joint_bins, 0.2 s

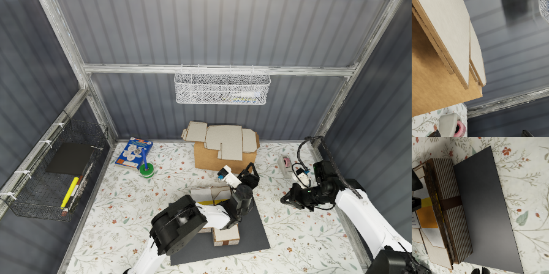R joints -3 82 63 -55 -34 16, 299 -219 165, 24 56 -79, -14 -79 -60, 0. L joints -53 126 72 54 -40 -71, 425 -92 179, 97 -25 0, -8 -33 94, 59. Camera -84 62 902, 69 3 -72, 4 -100 0

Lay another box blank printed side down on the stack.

128 128 128 128 128 128 0 137 128 127 128 146 106 148
